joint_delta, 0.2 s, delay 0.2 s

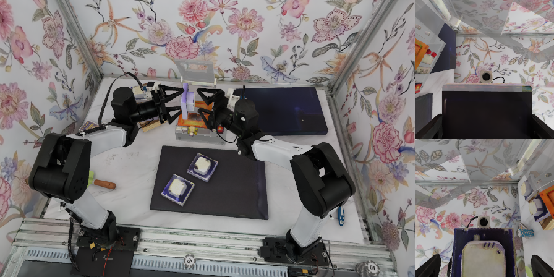R joints 34 101 58 42 -19 90, 402 29 248, 61 79 -2, -2 -2 -100, 93. L joints -10 95 50 44 53 -90, 402 98 248, 46 -89 -1, 2 0 100, 87. Camera -149 -29 865, 55 4 -83, 7 -100 1

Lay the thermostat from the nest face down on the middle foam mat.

R507498500499499500479 L493501501495498499483
